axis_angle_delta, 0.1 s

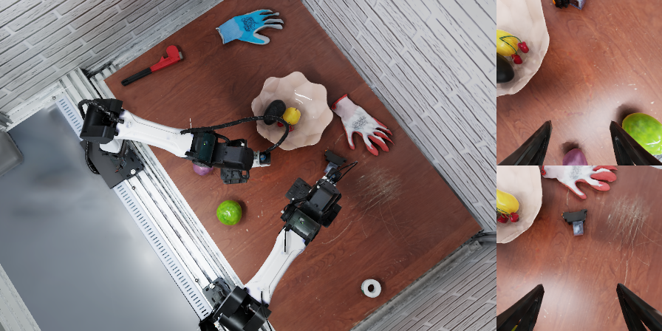R 396 -180 149, 46 14 -88, 30 -95 0, 89. L 287 14 121, 36 -26 -90, -58 -81 0, 69. Camera 166 -170 1443, 10 13 -99, 81 -59 0

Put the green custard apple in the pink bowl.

right position: 0.0 0.0 0.0; gripper: 9.0
left position: -7.5 -4.4 -0.7; rotation: 0.04 0.05 -1.00 21.2; gripper: 9.0
